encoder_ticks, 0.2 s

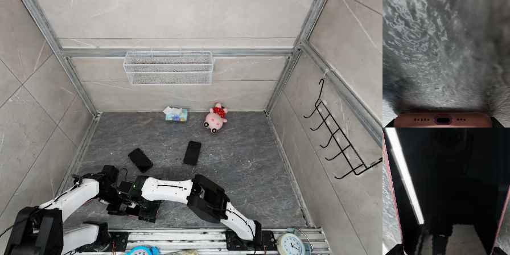R joints 75 130 105 -68 -1 -5, 115 104 30, -3 -5 -100, 98 -19 -2, 71. L joints -6 71 29 -51 24 -85, 139 223 18, -9 -40 -91, 98 -18 -2, 74. Camera -117 -57 888, 64 -1 -77, -1 -100 0
2896,3526,3241,1270,2042,1988,71,1981,2850,2376,1470,2320,1082,74

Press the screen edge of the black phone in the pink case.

2899,3524,3281,1234,2055,1997,60,1977,2854,2373,1476,2267,1080,63
